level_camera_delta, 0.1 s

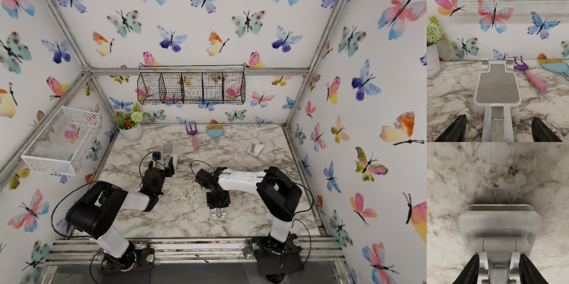R 26 842 308, 1 100 -8, 99 0 12, 42. L -238 738 502, 3 16 99, 100 0 -3, 66. Camera 875, 0 77 64, 100 0 0

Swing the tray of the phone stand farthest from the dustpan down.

R500500500500500500499 L500500500500500500527
